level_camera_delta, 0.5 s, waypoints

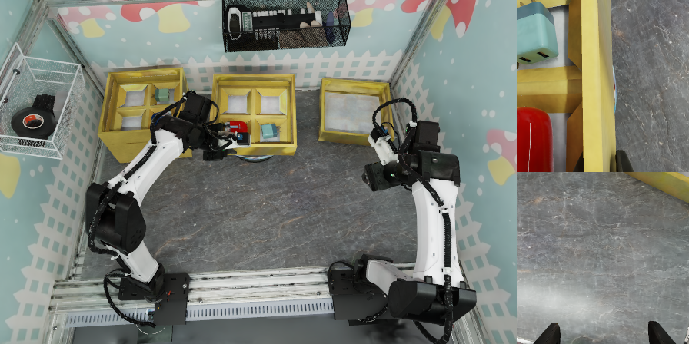R 312 740 370, -12 91 40, 95 0 30, 57. L -80 796 485, 56 80 23, -3 30 -95, 14. Camera 979, 0 89 45, 100 0 0

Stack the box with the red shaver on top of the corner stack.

R500501500500499500499 L486476512499476500498
